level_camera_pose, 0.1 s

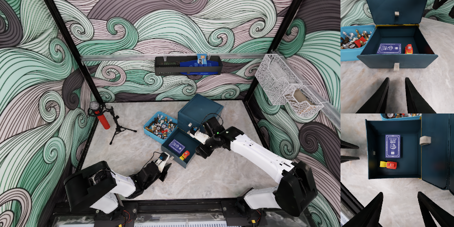R 155 734 392, -31 91 27, 64 -1 77, 70. L -26 816 346, 57 44 70, 77 1 -63, 32. Camera 871, -1 76 65, 100 1 0
R539684348469591527564499577070 L494704337557544570577501437032

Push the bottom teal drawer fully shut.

R539682347468591526563499578070 L495703338557542571578500437032
